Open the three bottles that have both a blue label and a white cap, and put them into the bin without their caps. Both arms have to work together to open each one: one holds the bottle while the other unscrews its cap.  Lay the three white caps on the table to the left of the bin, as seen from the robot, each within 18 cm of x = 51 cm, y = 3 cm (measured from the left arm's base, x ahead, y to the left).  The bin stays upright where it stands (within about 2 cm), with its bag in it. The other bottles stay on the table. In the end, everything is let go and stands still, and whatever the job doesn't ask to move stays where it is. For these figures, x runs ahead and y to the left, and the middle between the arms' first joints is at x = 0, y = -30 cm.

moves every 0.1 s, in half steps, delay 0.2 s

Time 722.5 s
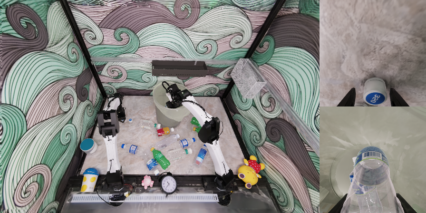C550 R527690412489590543589490544067 L427723401500600499469501595048

R508518499494504499500
R506518499496504499500
R506516499 L502482502
R506514499 L501468504
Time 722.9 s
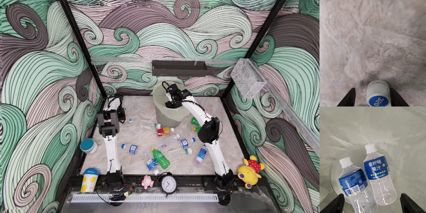C550 R527690412489590543590490543075 L427724400500600498469502595048

R502490500502502502500 L508430497
R498468502508500503500 L513394494
R492426499517498508500 L529366468504502499500
R488384496524496513500 L546344446506506501500
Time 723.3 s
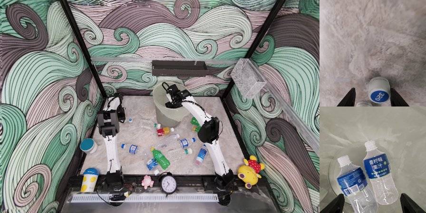C550 R527692411490591541590490542075 L427721399500600496469504595048

R490338486531490523500 L570356417506522503505
R491302479536486529500 L586388393503534506505
R495288465538484534500 L595436370499548510506
R500298460536482533500 L593466370500558512500
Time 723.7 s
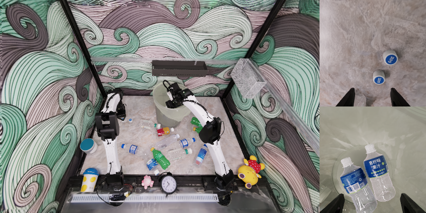C550 R527683411487588546590491542075 L435702391499600497474502596051

R511322447536482531500 L592478376506564513505
R519338438538484530500 L590478387512568512500
R522358432539486526500 L590476391517568510505
R516360440543488526500 L590478393517568510500
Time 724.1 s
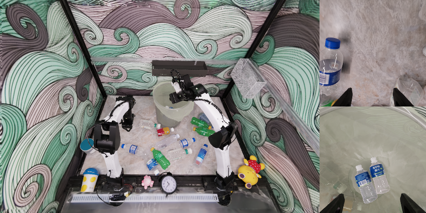C550 R530656404473577558589498545075 L452698365493599492502508600057

R505388462537490521500 L590480389517566508505
R499420480528490516500 L592484390517566508500
R493450495521492511500 L590486387517562508505
R492470497513492506500 L591486385517560508500
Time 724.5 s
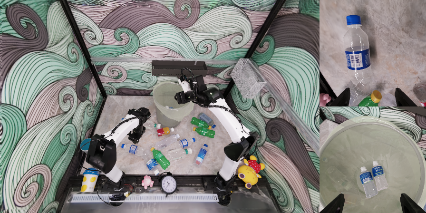C550 R534641395464565567588500547075 L468696344485599500540506591063

R495468495513494506500 L584486387515554506500
R495460493513494506500 L579486386515550506500
R497460494513494506500 L555488411514536504500
R497462492513494506500 L538488433512524502500
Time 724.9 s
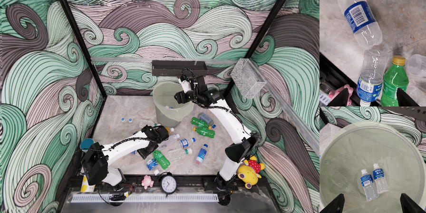C550 R533641395463564568588501547075 L485695323483598512573504569067

R497464492511494506500 L516490470508508501500
R499472494510496503500 L505490491506500499500
R498484498 L502490502
L501490504
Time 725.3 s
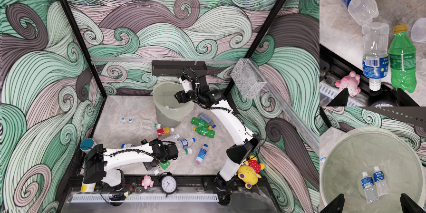C550 R533637394460560570587500549075 L491695311484597519583503556067

R498506502 L501492504
R498508500 L501492504
R500508500 L502492502
R500508500 L502492502
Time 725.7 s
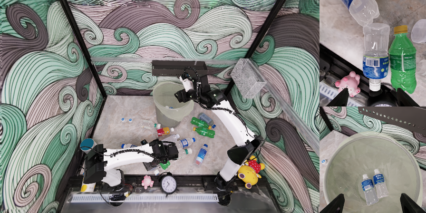C550 R533635394459558571587500550075 L491695311484597519582502557067

R500504500 L504492503
R500502500 L504492503
L502494500
hold
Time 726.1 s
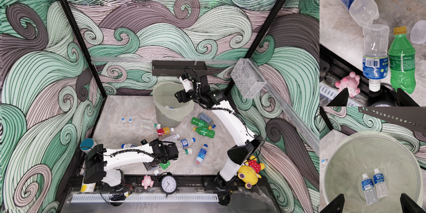C550 R533636394460558571587500550075 L491694312484597520582502557067

hold
hold
hold
hold
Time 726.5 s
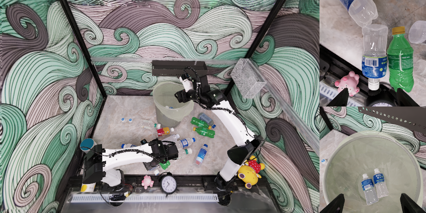C550 R533636394460558571587500550075 L492694312485597520582501557067

L504520501500502500510
L506540501500502500510
L506572501500504502506
L506596501
L510592501
L514578502
